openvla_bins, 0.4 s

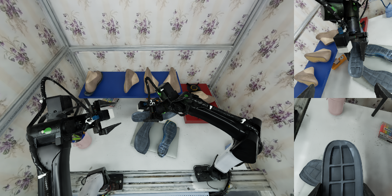R -10 95 629, -74 41 54, -11 -86 50, 53. L -129 66 478, 79 -16 59, 28 95 -11, 82. Camera 789, 1 -65 -76

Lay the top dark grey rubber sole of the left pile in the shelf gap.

126 126 118 147 99 119 31 141 128 136 119 125 131 217
